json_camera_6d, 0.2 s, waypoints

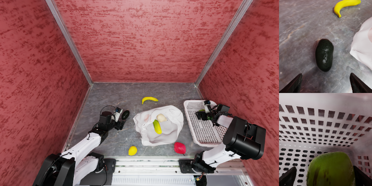R 522 167 845, 2 -4 100, 99 -11 -3, 90. L -145 195 775, 38 -12 92, 87 38 -31, 79. Camera 799, 1 -63 -77
{"right": {"position": [0.522, 0.167, 0.845], "rotation": [-0.110, -0.993, -0.036, 0.994, -0.109, -0.028], "gripper": 0.090}, "left": {"position": [-0.145, 0.195, 0.775], "rotation": [0.309, -0.918, -0.247, 0.872, 0.377, -0.313], "gripper": 0.079}}

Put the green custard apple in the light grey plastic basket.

{"right": {"position": [0.518, 0.155, 0.818], "rotation": [-0.101, -0.994, -0.036, 0.995, -0.100, -0.023], "gripper": 0.091}, "left": {"position": [-0.138, 0.190, 0.795], "rotation": [0.308, -0.922, -0.236, 0.875, 0.372, -0.310], "gripper": 0.078}}
